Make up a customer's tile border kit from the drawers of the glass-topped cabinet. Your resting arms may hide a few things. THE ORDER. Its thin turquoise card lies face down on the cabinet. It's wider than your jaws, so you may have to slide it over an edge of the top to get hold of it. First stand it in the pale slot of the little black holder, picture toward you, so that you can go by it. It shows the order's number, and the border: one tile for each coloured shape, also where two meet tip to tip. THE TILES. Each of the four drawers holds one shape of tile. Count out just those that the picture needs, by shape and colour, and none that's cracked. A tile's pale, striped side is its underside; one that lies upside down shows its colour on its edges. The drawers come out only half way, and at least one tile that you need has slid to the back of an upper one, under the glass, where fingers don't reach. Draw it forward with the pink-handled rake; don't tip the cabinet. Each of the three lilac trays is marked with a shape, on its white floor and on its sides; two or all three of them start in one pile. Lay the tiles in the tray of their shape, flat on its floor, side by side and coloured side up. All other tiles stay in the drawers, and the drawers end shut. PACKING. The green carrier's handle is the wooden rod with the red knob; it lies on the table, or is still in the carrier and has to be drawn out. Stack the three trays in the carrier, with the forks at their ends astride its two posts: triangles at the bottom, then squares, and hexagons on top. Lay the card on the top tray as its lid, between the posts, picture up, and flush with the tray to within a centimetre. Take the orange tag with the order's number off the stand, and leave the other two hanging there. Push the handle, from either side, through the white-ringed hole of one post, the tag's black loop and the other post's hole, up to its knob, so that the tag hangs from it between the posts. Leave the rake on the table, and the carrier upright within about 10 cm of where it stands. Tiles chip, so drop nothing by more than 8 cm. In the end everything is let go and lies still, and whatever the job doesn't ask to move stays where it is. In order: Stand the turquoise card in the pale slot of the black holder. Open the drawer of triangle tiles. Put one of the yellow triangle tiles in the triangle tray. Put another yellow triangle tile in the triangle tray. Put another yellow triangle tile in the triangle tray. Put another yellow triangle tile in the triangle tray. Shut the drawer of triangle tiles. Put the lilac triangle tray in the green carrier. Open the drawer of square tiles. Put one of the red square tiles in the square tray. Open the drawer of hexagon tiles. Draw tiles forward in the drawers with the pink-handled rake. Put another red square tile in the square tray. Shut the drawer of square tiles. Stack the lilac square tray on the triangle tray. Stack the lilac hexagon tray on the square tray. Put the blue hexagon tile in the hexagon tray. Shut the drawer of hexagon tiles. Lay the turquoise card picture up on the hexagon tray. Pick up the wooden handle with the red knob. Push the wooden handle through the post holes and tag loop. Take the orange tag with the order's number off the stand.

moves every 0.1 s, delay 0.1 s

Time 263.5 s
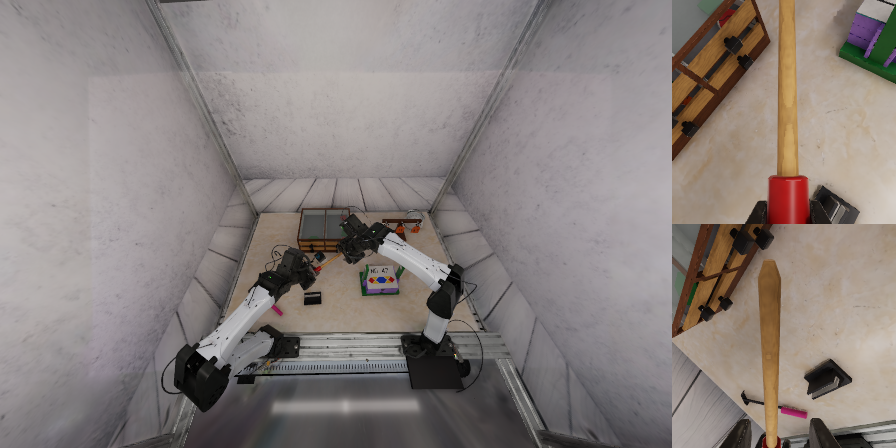C549 R511671354460588526558546432037 L480682341546574549561514422020

R564497536523489492507
R562499539524487490500
R560505539524486487506
R561508539523486484505
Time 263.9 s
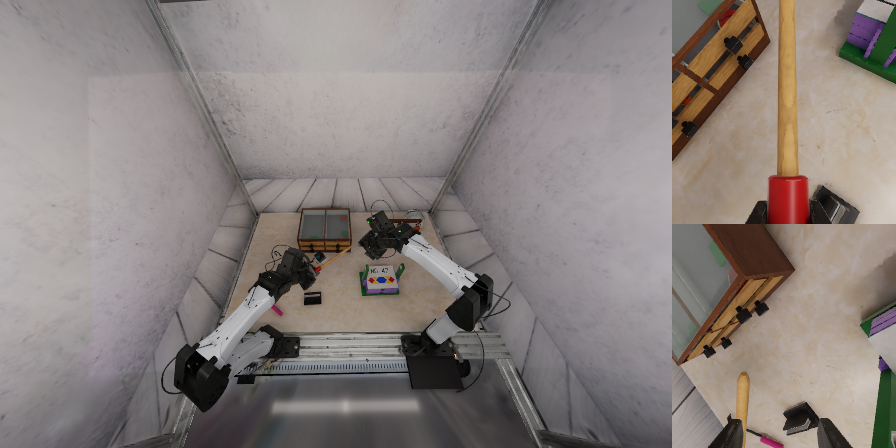C549 R534673363465586538566551445045 L480682341546574549561514422020

R560511538522486482506
R561511538521486481500
R562512537520486480506
R563511537520486480505
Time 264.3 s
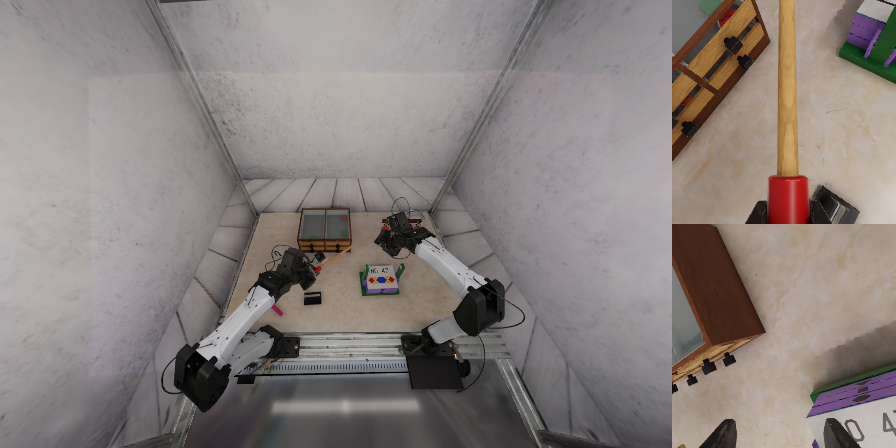C549 R554679372475585547579546460052 L480682341546574549561514422020

R563511537519485479507
R563510537519485479505
R562509537518485478500
R562512536517485478500
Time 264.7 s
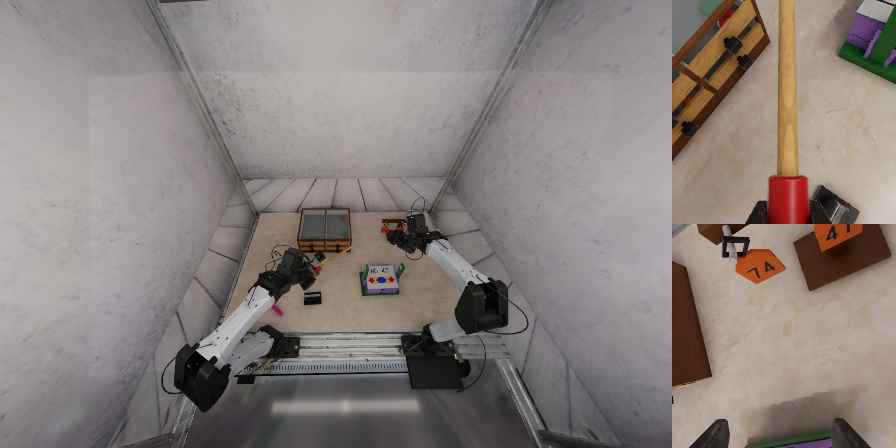C549 R576685381486582556590534474059 L480682341547574549561514422020

R562514538516486477500
R561518541515486477500
R559518545513486477500
R558516548513485477500
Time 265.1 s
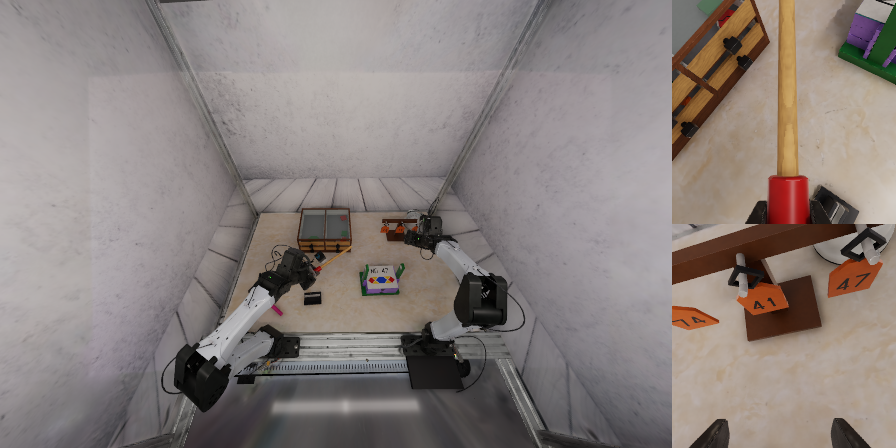C549 R597691390497577564598516485059 L480682341547574549561514422020

R546511549512487481500
R535503550512488485500
R519493545511491490500
R509489536510494494500
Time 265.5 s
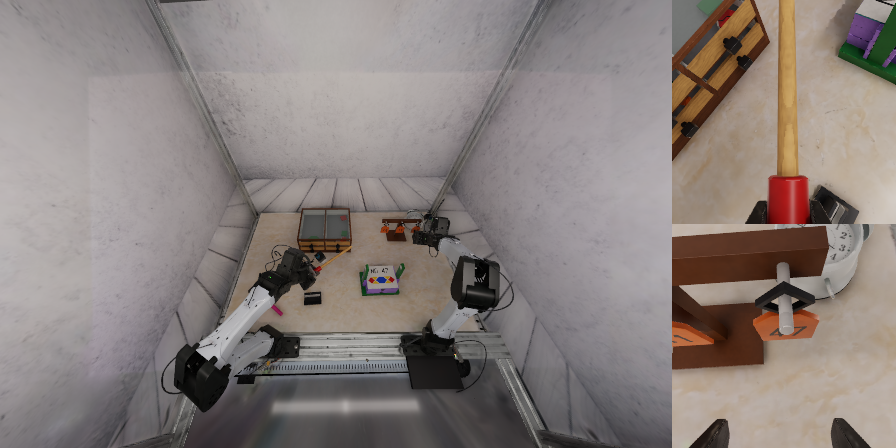C549 R609698400502574567600502495059 L480682341547574549561514422020

R504490524507496496500
R504494517505498498500
R503496513504498499500
R503497512504499499500
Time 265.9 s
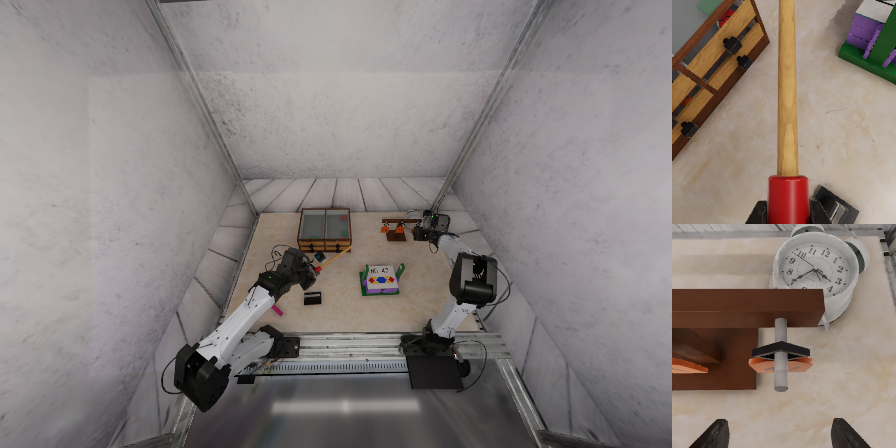C549 R610696403502572569600500497059 L480682341547574549561514422020

R503497512504499499500
R503497512504499500500
R503497510503499500500
R502497507
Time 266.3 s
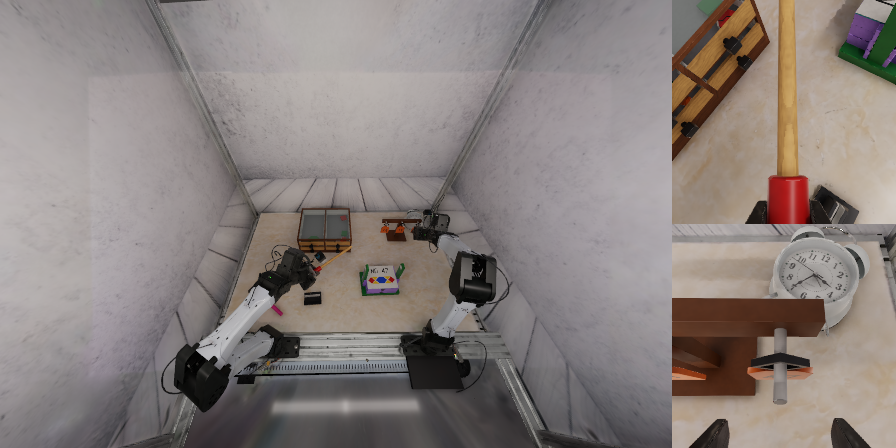C549 R610697406502571570600499498059 L480682341547574549561514422020

R500498504
hold
hold
hold
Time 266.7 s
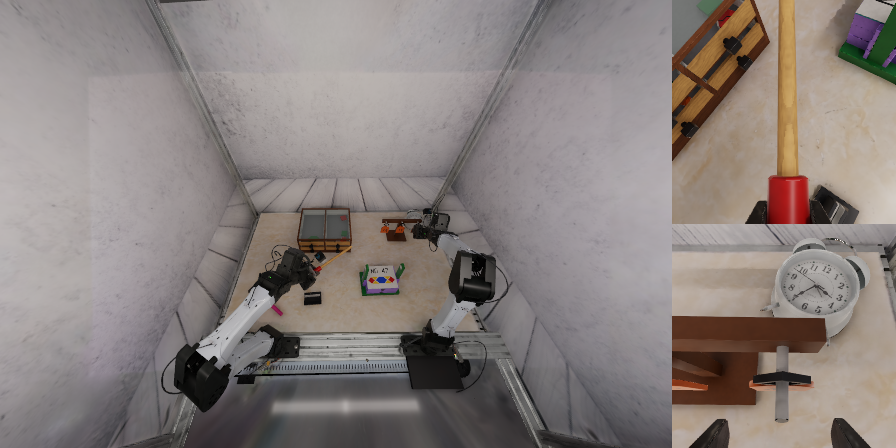C549 R610696407501570572600499499059 L480682341547574549561514422020

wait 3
R501503503
R501506506
R500510511500501500500
R500512514
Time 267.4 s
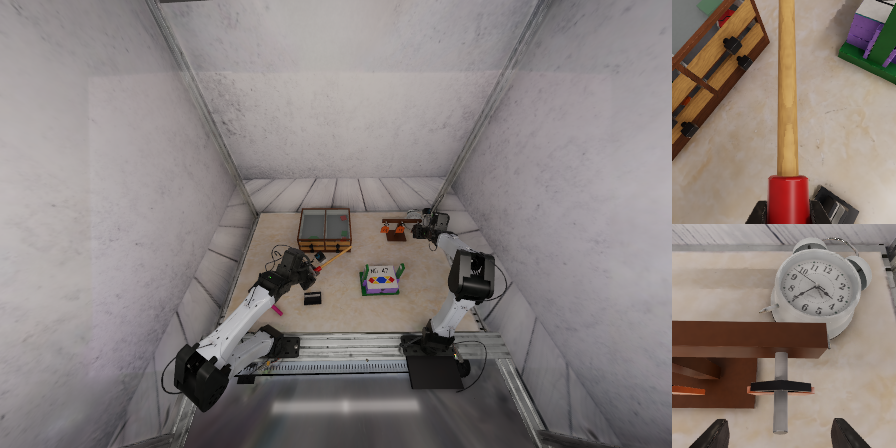C549 R610697408501570571600500499059 L480682341547574549561514422020

R500511515
R501509514
R500505510
R499503507
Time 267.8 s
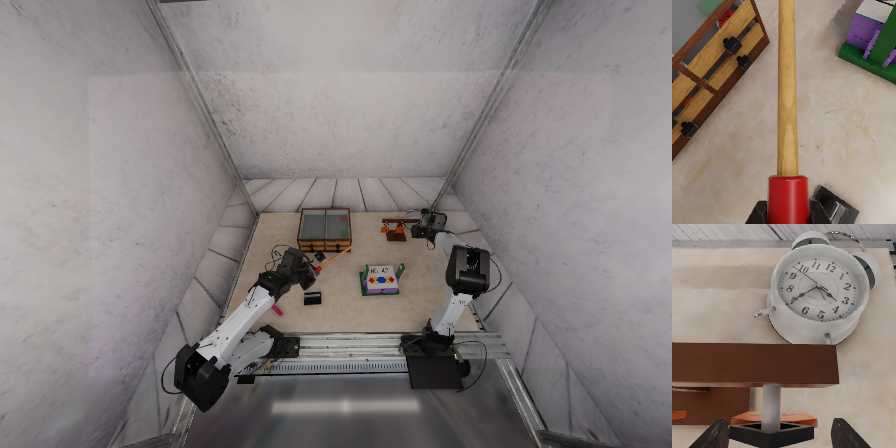C549 R611702412501570571600500499059 L480682341547574549561514422020

R499501504
R499500503
R498499502
R498499502
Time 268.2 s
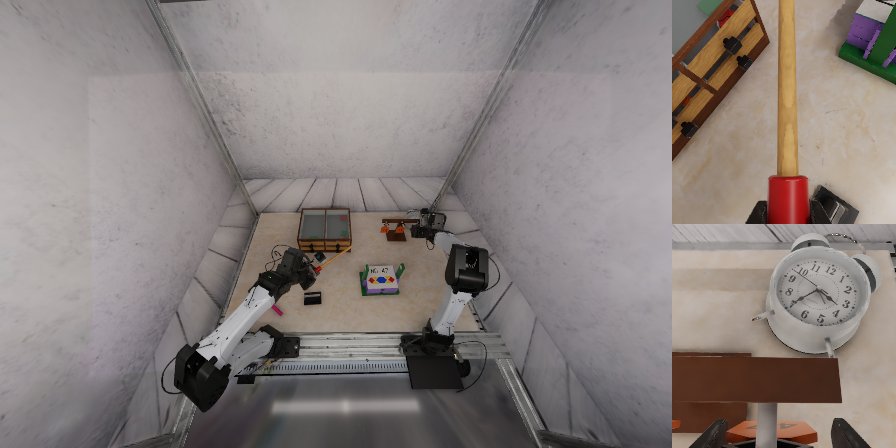C549 R611702413501570572600499499059 L480682341547574549561514422020

R498500501
R498500501
R498500501500502500474
R499501500500502500474
R500501500500501500485
R501501500500501500492
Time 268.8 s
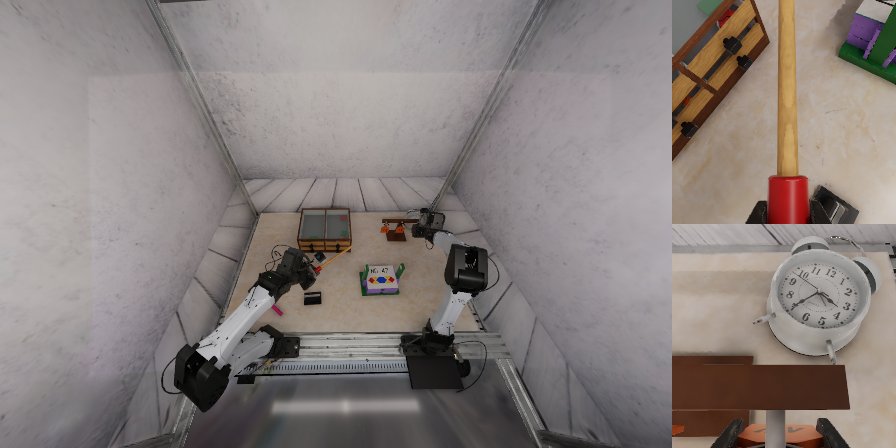C549 R610702414502570572600499498042 L480682341547574549561514422020

R501501499500500500492
R500501499500500500492
hold
hold
R500500499 L498502504498506501490
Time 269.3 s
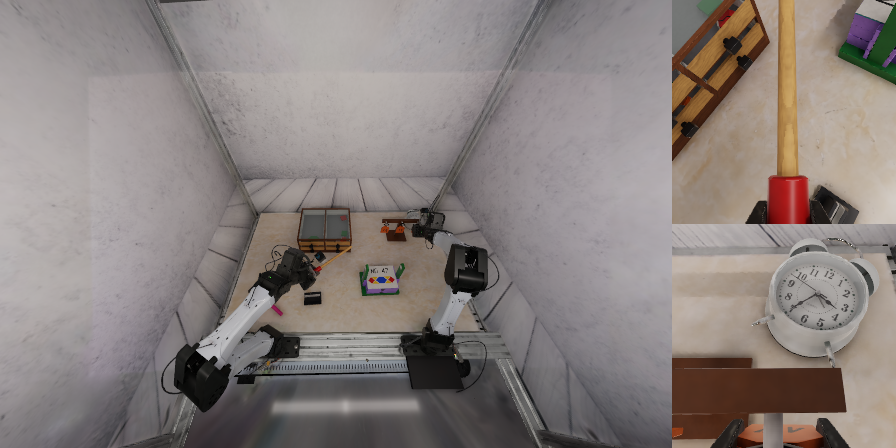C549 R610701414503569572600499497042 L480682341547574549561514422020

R500498499 L497504508497513502490
R500496499 L494509513494524502490
R500495499 L493516511492533503490
R500495499 L492518501493540502490
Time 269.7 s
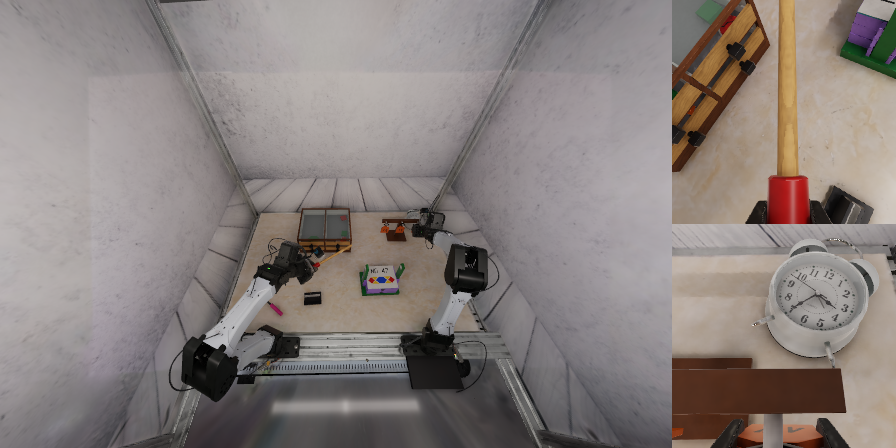C549 R610701414503569572600499497042 L477683348551576540550512414020

R500495499 L492516490496544500490
R500495499 L496510476501541498490
R500495499 L499506469504536497490
R500495497 L511504470502525496490
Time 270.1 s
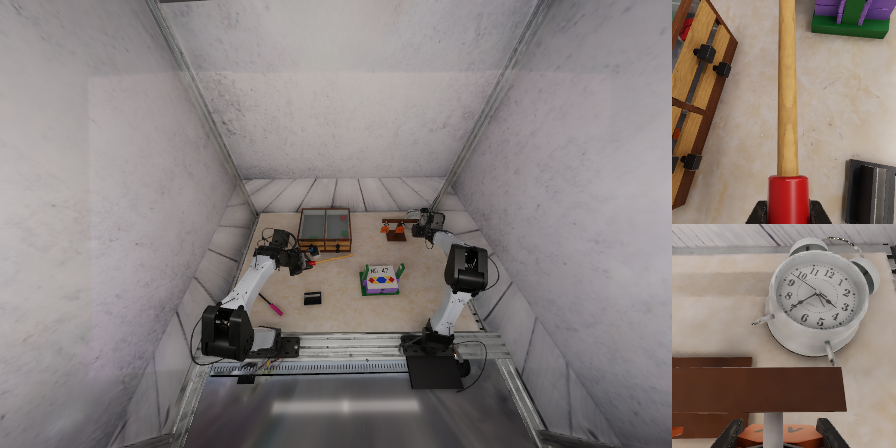C549 R610702414502570572600499497042 L473685348560577522517515402020

R500495494 L520503478500516496490
R500495487 L520504484497509497490
R500495481 L517505487496505497490
R500495475 L510506489495502498490
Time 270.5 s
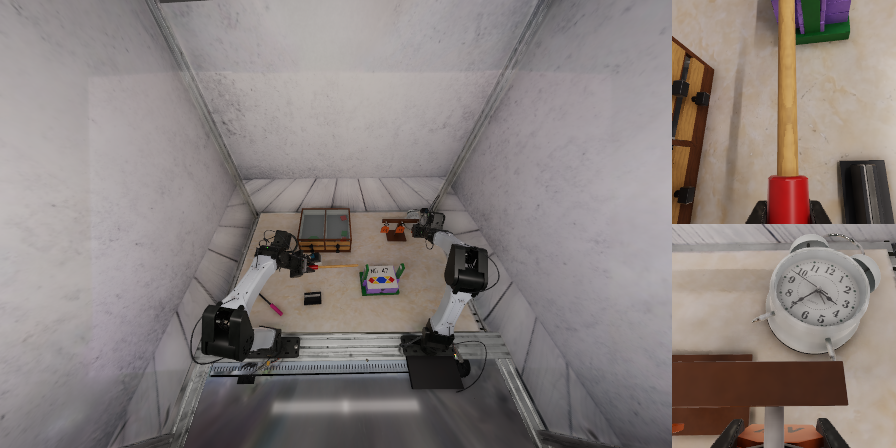C549 R610702412502570571600499497042 L477685345564575516504518402020

R499495473 L505506490495501498490
R499497479 L504507490494500498490
R500499485 L503507489494500498490
R486489480501492500490 L503507489494500498490
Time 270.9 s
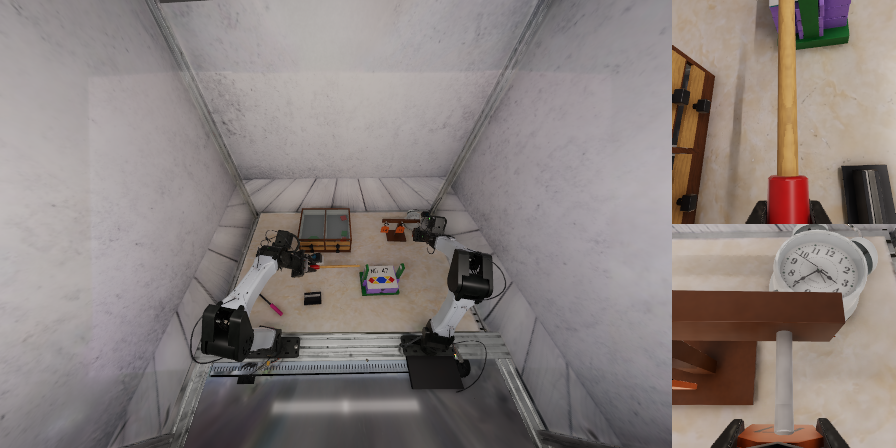C549 R609702406502571570600500497042 L478685345564575517504519402020

R472480470501485499490 L503507489494500499490
R455470461501476499490 L502506490494500499490
R444466458501470498490 L502503492496500499490
R434471459498464498490 L500502494497500499490
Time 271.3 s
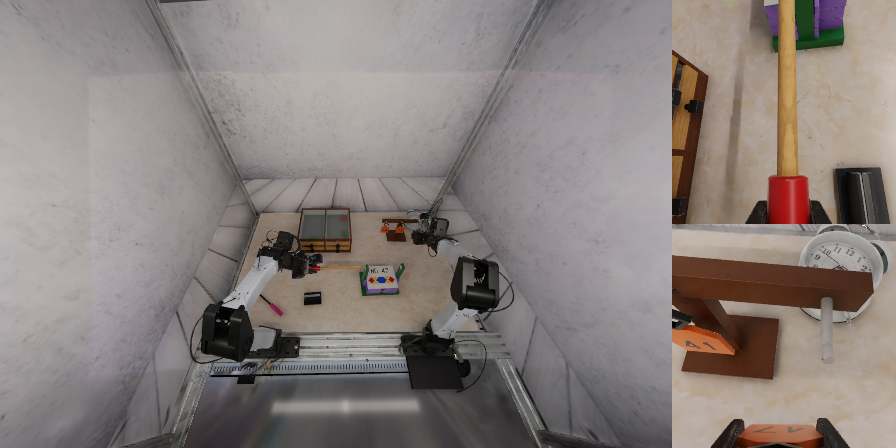C549 R598691396490569572599497517042 L479686344565575515504516401020

R430479457494461498490 L500502496
R430483456491459499490
R430480456492458500490
R432476453494457500490
